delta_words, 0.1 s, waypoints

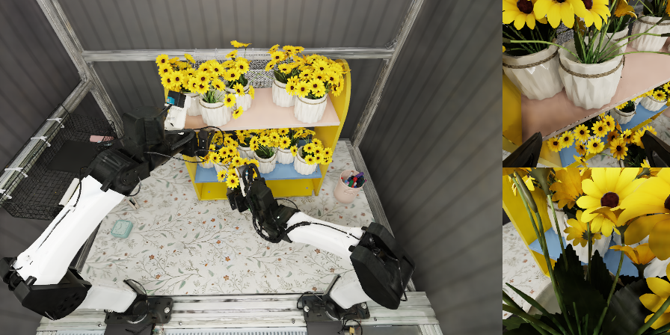R -46 669 463, -43 38 82, 88 0 47, 87. L -157 430 488, 37 33 87, 92 0 -39, 92. Camera 879, -1 78 63, 100 2 0

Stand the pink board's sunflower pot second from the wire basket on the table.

R down 3 near 1 tipaway 0 close 15 L away 1 ccw 1
